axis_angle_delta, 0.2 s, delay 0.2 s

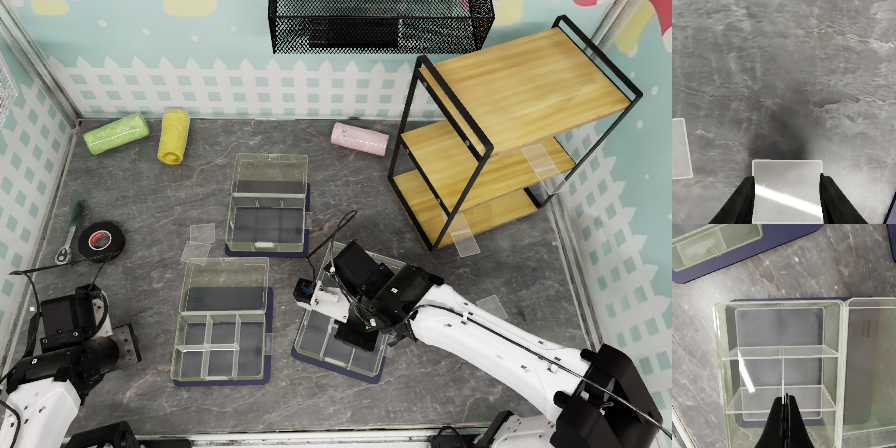R 212 -56 94, 11 27 -96, 94 -33 2, 1. L 189 352 31, 36 10 -93, 32 -95 2, 47. Camera -5 -3 863, 47 -5 -88, -2 -100 4

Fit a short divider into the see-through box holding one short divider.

right position: 0.1 -0.1 0.9; gripper: 0.0
left position: 1.2 0.4 3.3; rotation: 0.47 -0.88 0.03 3.8; gripper: 4.4
